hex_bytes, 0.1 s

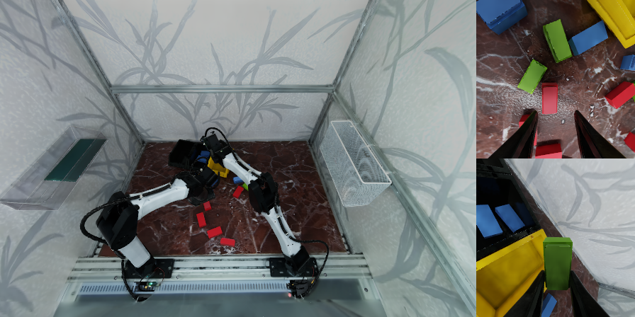R -89 732 677, 2 58 81, 57 -67 47, 31. L -158 803 405, 3 96 28, 91 -14 39, 53. Camera 881, 0 77 63, 100 0 0

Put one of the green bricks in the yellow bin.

80480580080480880AEB780080080080080080069C
